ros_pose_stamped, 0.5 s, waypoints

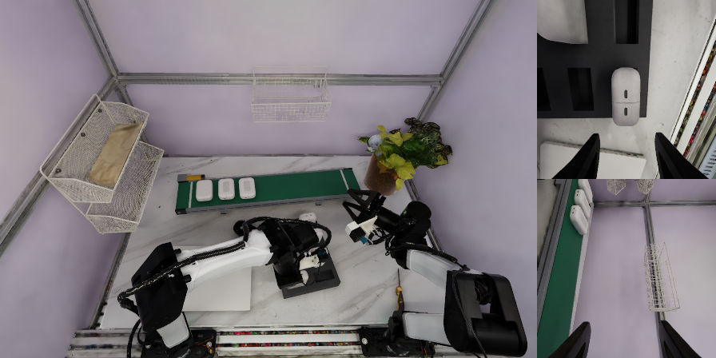R 344 -192 229, 63 78 -1, 2 0 100, 61. L 156 -5 117, 3 -20 -98, -98 -20 1, 47. Camera -119 70 887, 64 -2 -77, -2 -100 1
right_pose: {position: {x: 0.3439, y: -0.1925, z: 0.2294}, orientation: {x: 0.242, y: 0.668, z: 0.665, w: 0.230}}
right_gripper: {position: 0.0607}
left_pose: {position: {x: 0.1556, y: -0.0051, z: 0.1165}, orientation: {x: 0.770, y: -0.630, z: 0.073, w: 0.069}}
left_gripper: {position: 0.0470}

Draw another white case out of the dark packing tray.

right_pose: {position: {x: 0.3439, y: -0.1925, z: 0.2292}, orientation: {x: 0.242, y: 0.668, z: 0.665, w: 0.229}}
right_gripper: {position: 0.0597}
left_pose: {position: {x: 0.1591, y: -0.0205, z: 0.0620}, orientation: {x: 0.769, y: -0.630, z: 0.081, w: 0.069}}
left_gripper: {position: 0.0473}
